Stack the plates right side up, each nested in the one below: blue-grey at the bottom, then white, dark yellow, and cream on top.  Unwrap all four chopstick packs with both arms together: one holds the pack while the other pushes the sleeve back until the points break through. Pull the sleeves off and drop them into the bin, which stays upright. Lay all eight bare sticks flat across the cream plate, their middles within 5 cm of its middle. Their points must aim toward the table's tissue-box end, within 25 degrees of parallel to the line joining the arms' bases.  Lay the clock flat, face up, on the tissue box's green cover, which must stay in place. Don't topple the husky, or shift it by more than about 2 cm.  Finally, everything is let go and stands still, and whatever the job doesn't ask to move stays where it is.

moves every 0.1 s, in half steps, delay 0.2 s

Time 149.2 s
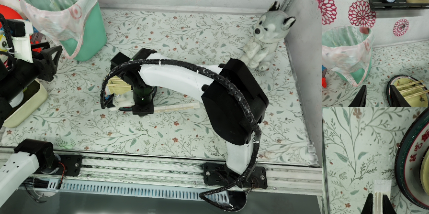C565 R482661321489599491502509600013 L423608346532526591594500467036

R590436552493602490490
R588438552495602490490
R584440554495602492490
R584440556498600494490 L516506495502502500500
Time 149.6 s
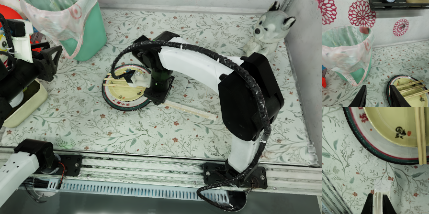C565 R497657330492599490550513586013 L423608346532526591594500467036

R584442556500600494490 L529512490504504500500
R580446554500598494490 L563526479508510501500
R576448551499594492490 L582528476512510501500
R576454553497596492490 L592526473518510499500
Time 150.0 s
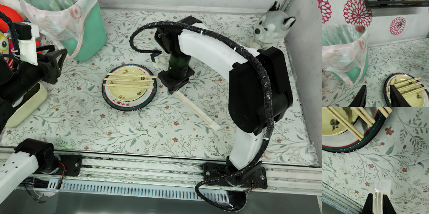C565 R510655339492599490585512551013 L429612344537528589592501462036

R580464554495598492490 L587518480520502497500
R586478554493600490490 L583514486522498492500
R588486554491600489490 L589512487523498488500
R584486550491596489490 L595512485523498484500
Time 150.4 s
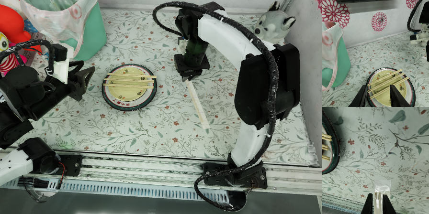C565 R522652348490599492599510505013 L449621336549526583585506447036

R578486550493594488490 L597506485523500480500
R576488547495590490490 L601498485522500474500
R573490545495586490490 L603492482522502468500
R561490534495570490490 L607490478521506464500
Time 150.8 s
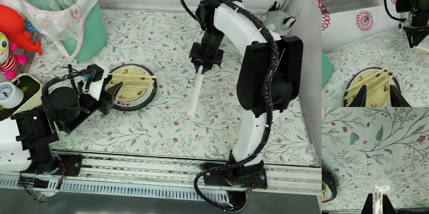C565 R534654356491599491591505459013 L468632331556524580580512441036

R548486527497556492490 L611484476519508461500
R529482512498536494490 L607480478517508461500
R520478505500522494490 L605472478515510461500
R514476503502512496490 L603460480513510459500
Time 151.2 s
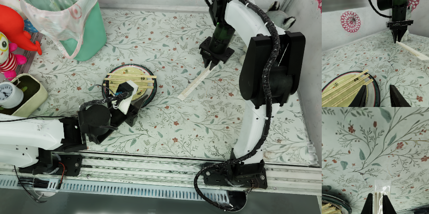C565 R541656361491599491575501434013 L486642325562519576575512435036

R512476501502508496490 L595464481511510461500
R512478501502506496490 L571468485508506469500
R510478501 L549474490506504477500
R510480501 L526470498507500481500
